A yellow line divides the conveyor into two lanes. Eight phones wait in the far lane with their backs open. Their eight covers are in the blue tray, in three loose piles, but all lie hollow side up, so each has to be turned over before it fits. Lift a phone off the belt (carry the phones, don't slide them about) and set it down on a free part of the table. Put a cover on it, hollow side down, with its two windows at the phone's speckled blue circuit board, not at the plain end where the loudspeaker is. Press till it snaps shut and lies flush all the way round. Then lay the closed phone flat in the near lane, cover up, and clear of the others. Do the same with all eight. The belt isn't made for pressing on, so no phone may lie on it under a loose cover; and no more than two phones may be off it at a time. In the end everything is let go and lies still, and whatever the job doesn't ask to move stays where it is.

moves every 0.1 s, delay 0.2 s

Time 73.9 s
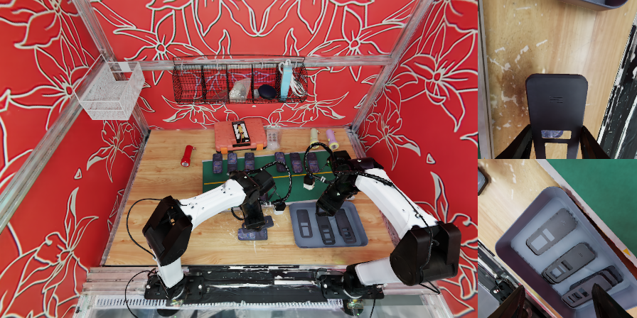C552 R571685332482598496561514578069 L509696322518598490514487402047

R514509488498496489500 L487517495507509516490
R514509488498497489500 L487520493502505512490
R514509488498497490500 L488523493499502509490
R514508489498497490500 L487526492497501508490
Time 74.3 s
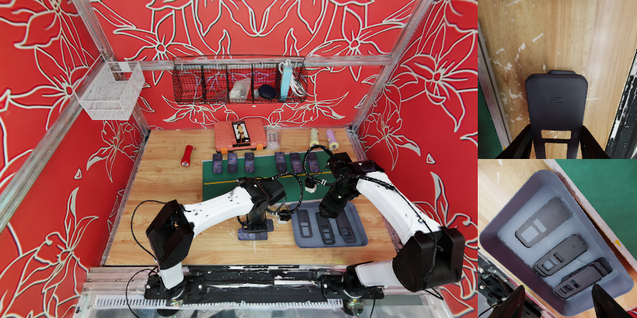C552 R574686332491600499559506580069 L509696321507600501505501400047

R510508489497498492500 L490525493497501507490
R507508489496498494500 L492523494497501506490
R505508489495499496500 L493523495496501505490
R505508489494500497500 L493524494496500506490
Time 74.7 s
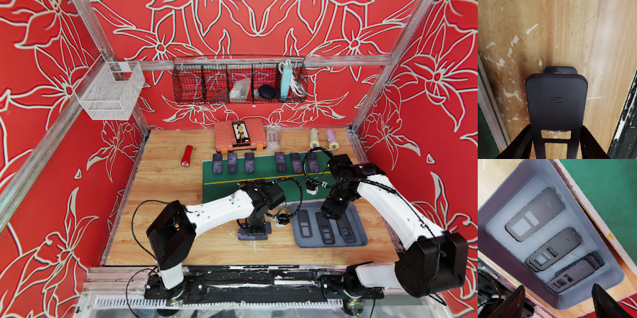C552 R576686332496600503557500582069 L507699320504600502504502400047

R504508489494500497500 L492525494496500506490
R504508489494500497500 L492525494496500506490
R503507490495500498500 L491522493495500506490
R502505492496500498500 L492518494495500506490
